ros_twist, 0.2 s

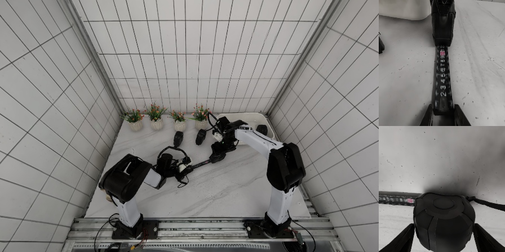R 354 -120 73, 2 14 -99, 38 -92 -13, 76. L 285 53 12, 33 -82 -47, -93 -37 -1, 23. Camera -53 61 796, 65 0 -76, 0 -100 0

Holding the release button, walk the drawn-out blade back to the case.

right_twist: {linear: {x: 0.000, y: 0.000, z: 0.000}, angular: {x: 0.00, y: 0.00, z: 0.00}}
right_gripper: {position: 0.068}
left_twist: {linear: {x: 0.067, y: -0.165, z: -0.004}, angular: {x: 0.00, y: 0.00, z: 0.00}}
left_gripper: {position: 0.010}
